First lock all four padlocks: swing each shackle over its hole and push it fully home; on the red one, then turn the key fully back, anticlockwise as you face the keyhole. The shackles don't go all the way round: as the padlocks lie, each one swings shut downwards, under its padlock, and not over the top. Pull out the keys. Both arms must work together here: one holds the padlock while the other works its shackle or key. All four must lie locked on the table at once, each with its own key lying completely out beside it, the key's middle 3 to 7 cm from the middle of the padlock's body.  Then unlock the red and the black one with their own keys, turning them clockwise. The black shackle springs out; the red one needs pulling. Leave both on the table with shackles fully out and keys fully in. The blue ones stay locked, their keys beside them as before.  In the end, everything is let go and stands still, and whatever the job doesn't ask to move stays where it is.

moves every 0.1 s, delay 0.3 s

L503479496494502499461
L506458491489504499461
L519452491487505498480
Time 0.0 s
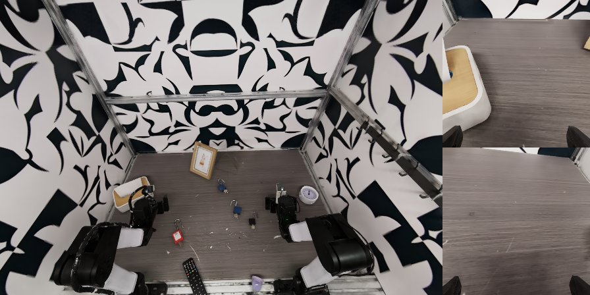C546 R573704363515545588598485491095 L419701361492539592600502508095

L532466489486506499500
L539503481478505499500
L539527477474503500500
L534521480478500501500
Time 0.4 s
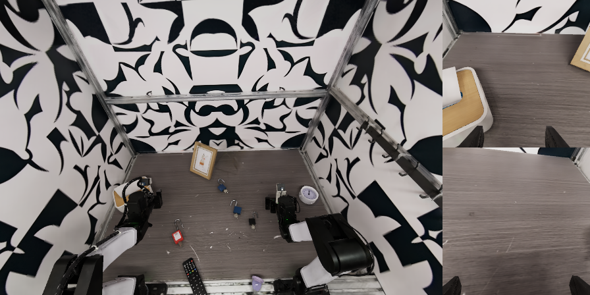C546 R573704363515545588598485491095 L424681362498540592600500503057

L534511487483499501500
L535508489485499501500
L534507490486499501500
L534507490486499502500
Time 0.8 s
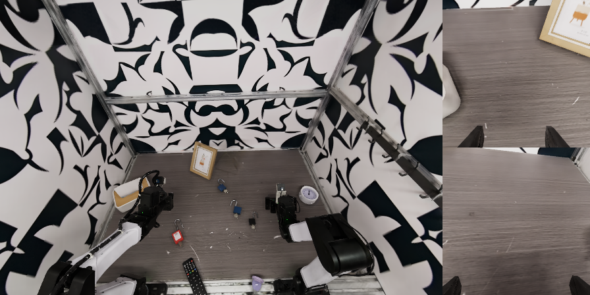C546 R573704363515545588598485491095 L438687356505558581600500494057

L534506490487498502500
L535506490487498502500
L535506490487498502500
L535506490487499503500
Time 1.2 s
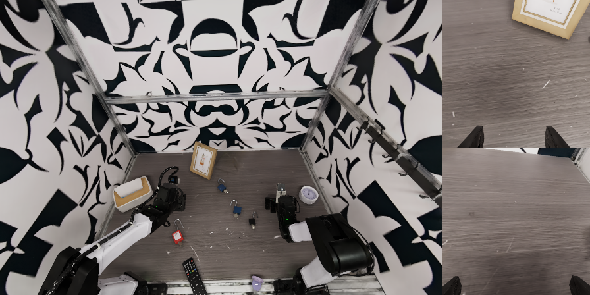C546 R573704363515545588598485491095 L452690353509569572599499489057

L535506490487499503500
L535506489486499504500
L534507489486499504500
L534507488486500504500
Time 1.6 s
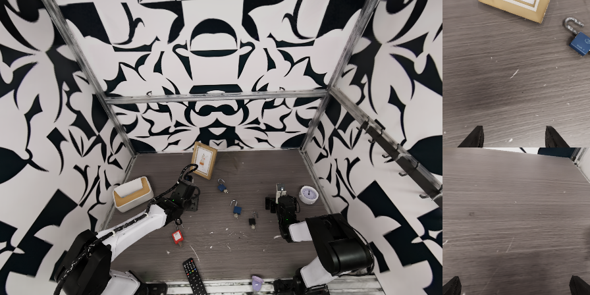C546 R573704363515545588598485491095 L467691351511578562599497485057

L534509486486500505500
L536509485485501505500
L537509485485501505500
L536509484484501505500
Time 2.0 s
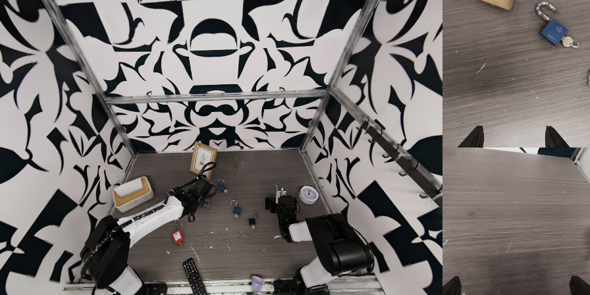C546 R573704363515545588598485491095 L483693350512585551598497482057

L534511484484501505500
L533512484484502506500
L533513483483502506500
L530516486484502507500
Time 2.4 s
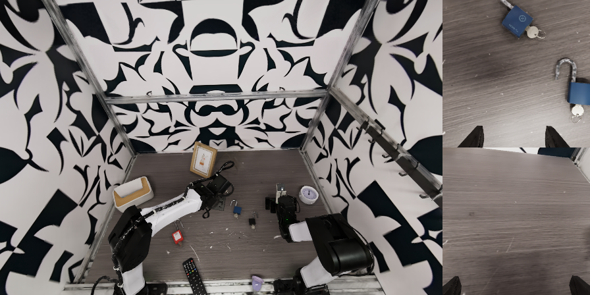C546 R573704363515545588598485491095 L497694348512590541598496479057

L524518488485502507500
L516518490486501507500
L509516490487501507500
L504512490489501507500
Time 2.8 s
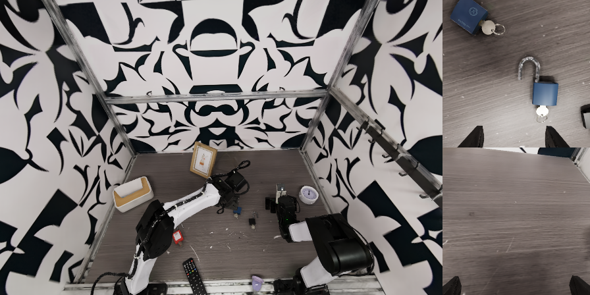C546 R573704363515545588598485491095 L511697348513595530597495476057

L502510490491501507500
L501510491492501506500
L500510491493501506500
L499511492493501506500
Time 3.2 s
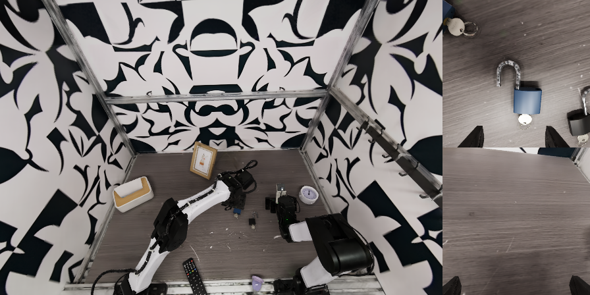C546 R573704363515545588598485491095 L518701349511597522597494475057

L498511492493501506500
L499510492493501506500
L498510492493501506500
L496508491494501506500
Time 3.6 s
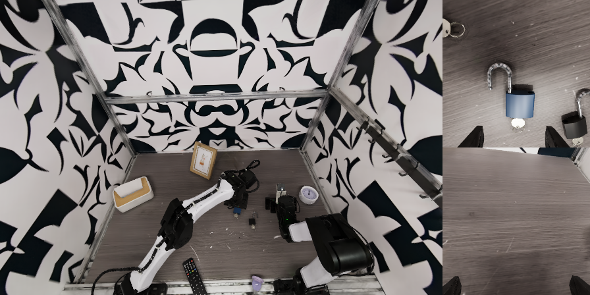C546 R573704363515545588598485491095 L521702349511598518596494474057

L492507490495501506500
L491506489496501506500
L492505491496501505500
L492505491496501505500
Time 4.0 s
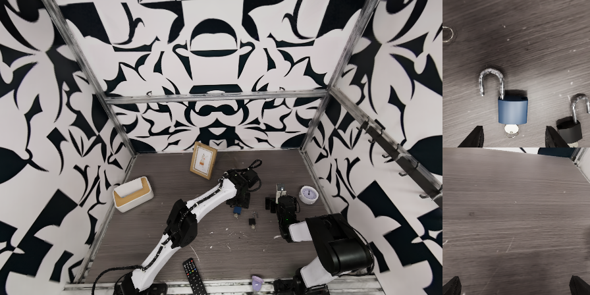C546 R573704363515545588598485491095 L523703350510598516596494474057

L492505491497501505500
L494505493497501504500
L496504495498500503500
L497504497
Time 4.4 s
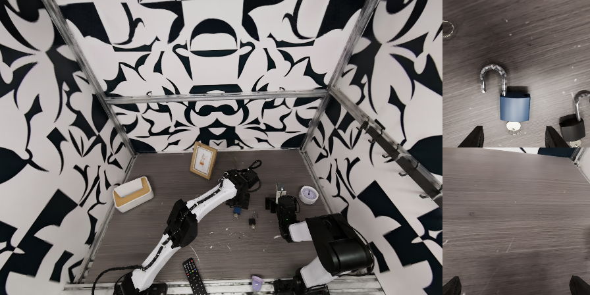C546 R573704363515545588598485491095 L522704349509599514597495474057

L498502500
hold
L501498502
L501498502
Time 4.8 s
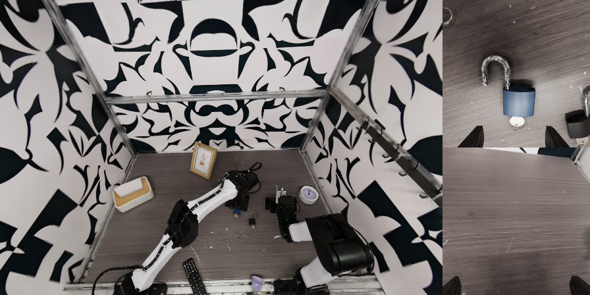C546 R573704363515545588598485491095 L520705347505599511596498474057

L501499502
L500499502
hold
hold
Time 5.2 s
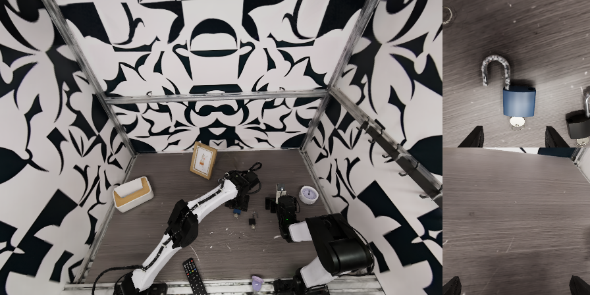C546 R573704363515545588598485491095 L521705347505599511596498474057

hold
L502507501
L504515501501501500500
L504515500
L502520500
L502520500
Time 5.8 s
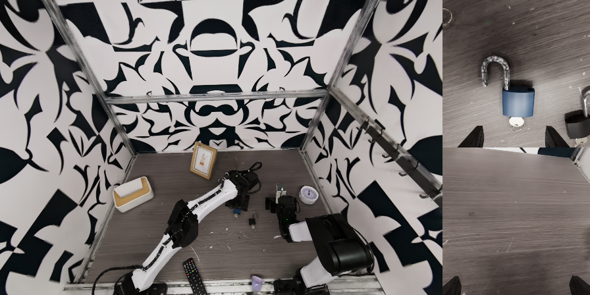C546 R573704363515545588598485491095 L521705348506599512596497474057

L501520500
L501516500
L500515500
L500514500
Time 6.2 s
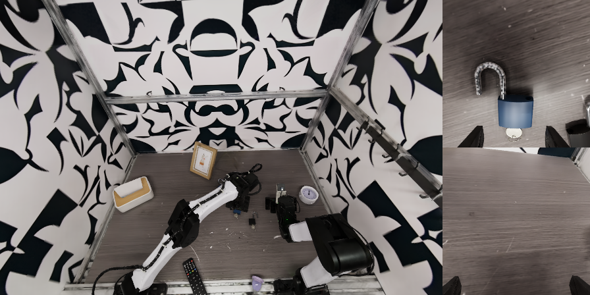C546 R573704363515545588598485491095 L522709348507599513596497474057

L500515499
L499514499
L499514500
L499515499
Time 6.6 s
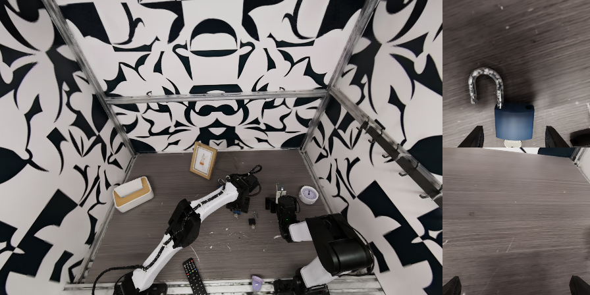C546 R573704363515545588598485491095 L522712348507599513596497474057

L499513499
L498511499
L498509499
L498508498
